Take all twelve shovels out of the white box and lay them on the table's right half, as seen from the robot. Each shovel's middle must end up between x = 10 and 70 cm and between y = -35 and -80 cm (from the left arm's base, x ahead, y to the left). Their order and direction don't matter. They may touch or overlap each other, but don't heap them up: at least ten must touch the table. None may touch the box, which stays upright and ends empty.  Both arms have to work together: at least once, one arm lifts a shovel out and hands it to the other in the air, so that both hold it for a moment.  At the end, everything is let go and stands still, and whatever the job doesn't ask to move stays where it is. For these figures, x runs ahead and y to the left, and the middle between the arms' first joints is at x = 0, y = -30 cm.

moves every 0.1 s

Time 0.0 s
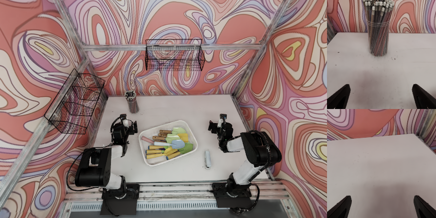C552 R594707384511539592599501488093 L439696379500535594600497501093

L505494495500500500460
L510488490500500500460
L525487483496506504460
L535488478493510508477
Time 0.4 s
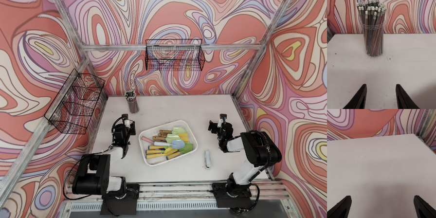C552 R594707384511539592599501488093 L444692377504536593600499496039

L541498475486518515487
L542506475480523520500
L541508476477527524500
L544509475476531526500
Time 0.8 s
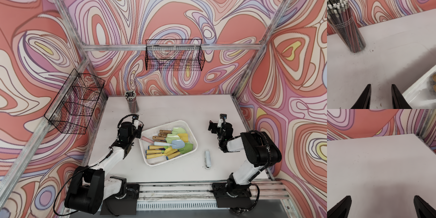C552 R594707384511539592599501488093 L459691370517551584595513473031

L545512471475533527500
L545514468474534527500
L544516467473534527500
L542517466473534527500
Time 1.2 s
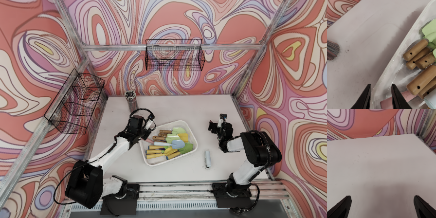C552 R594707384511539592599501488093 L476693364527573563575525439031

L540515465474534527500
L538513464474533527500
L537512464474533527500
L534511464475533527500
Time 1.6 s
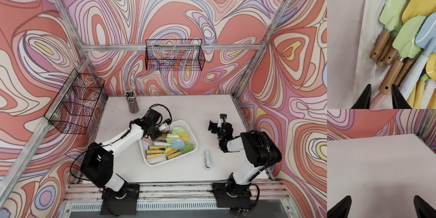C552 R594707384511539592599501488093 L493696357524591534543522412031

L528511465476531526500
L523510466478529525500
L515509469480524522500
L511508472483521520500
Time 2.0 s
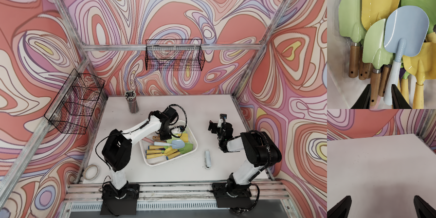C552 R594707384511539592599501488093 L505700350510599512512511401031

L504506476486515516500
L501505480489512513500
L496502485492507509500
L494500489494504507500
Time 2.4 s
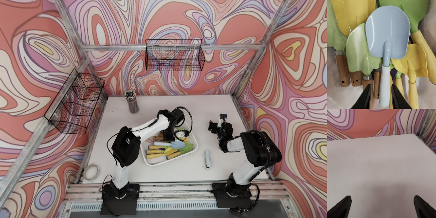C552 R594707384511539592599501488093 L507702346502600503501503400031

L493498492496502505500
L495498494497502504500
L496499495497502503500
L496499495497502503500
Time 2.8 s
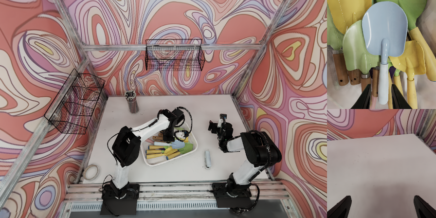C552 R594707384511539592599501488093 L507701345500600502500502400031

L497499496498501503500
L498500497
L499500498
hold
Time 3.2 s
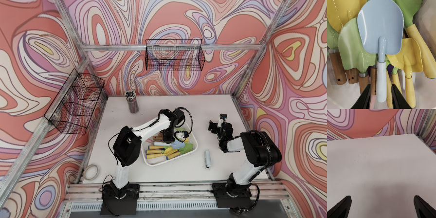C552 R594707384511539592599501488093 L506701344498600500499500400031

hold
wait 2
L498508500500500499500
L495517500500501499500
L494528500
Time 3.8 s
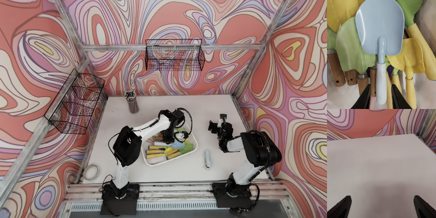C552 R594707384511539592599501488093 L505704344497600500498500400031

L494533499
L498530502
L501527504502501498500
L501522504
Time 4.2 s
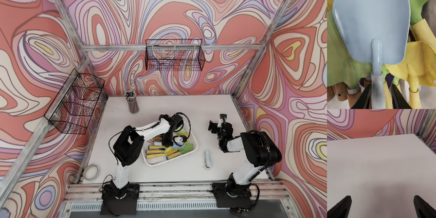C552 R594707384511539592599501488093 L505712343497600500497499400031

L500519504
L499513502
L498509502
L497507500
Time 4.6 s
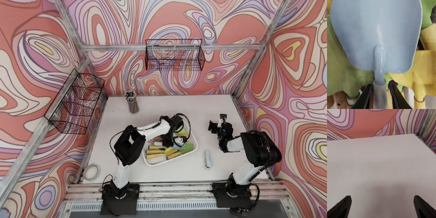C552 R594707384511539592599501488093 L506714344498600501496501400031

L496506500
L495506499
L495506499
L496505499
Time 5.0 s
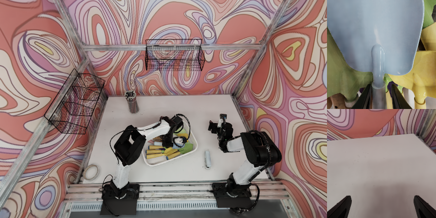C552 R594707384511539592599501488093 L505716343498600501496501400031

L497502501
L497501500
L497501500
L497501500
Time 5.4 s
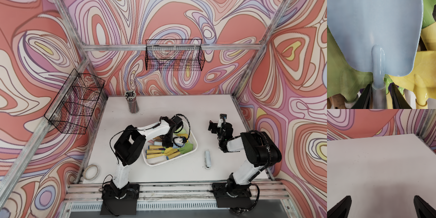C552 R594707384511539592599501488093 L505716344499600501496501400031

L497501499
L498501498
L498500498
L498500498
L498500498
L498500498
L498500498
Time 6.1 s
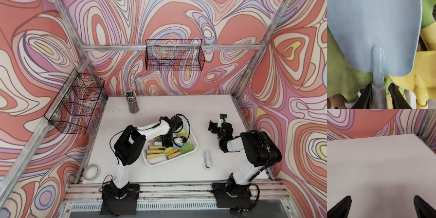C552 R594707384511539592599501488093 L505716344499600501496501400031

R500500500500500500460 L498500498499500500468
R500500500500500500460 L498500498499500500468
R500500500500500500478 L498500497498500501481
L498500497499500501481
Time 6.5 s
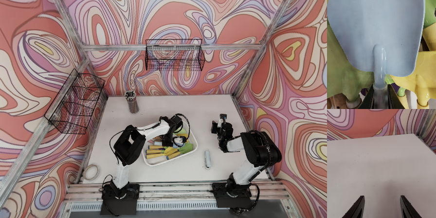C552 R594707384511539592599501488054 L505716344499600502496502400020

L498500497499500501481
L498500497
L498492497
L498483497
L499466498
L500449499
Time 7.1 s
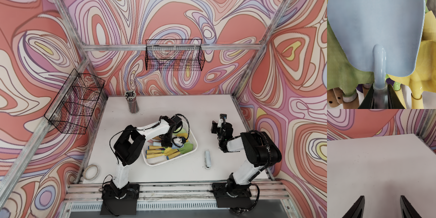C552 R594707384511539592599501488053 L503714342495600497496497400020

L509441507501488496490
L516440513503477492490
L519449513502465489490
L520459512501457488490
